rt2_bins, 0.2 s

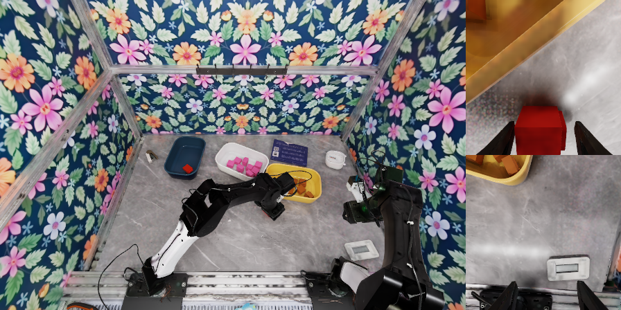R 181 -369 170, 25 -1 -97, 9 -100 3, 61. L 272 -106 24, 13 -15 -98, -75 -66 0, 66. Camera -152 50 875, 65 0 -76, 0 -100 0

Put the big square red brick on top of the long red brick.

0 128 128 128 128 128 127 94 128 128 129 127 127 128 188
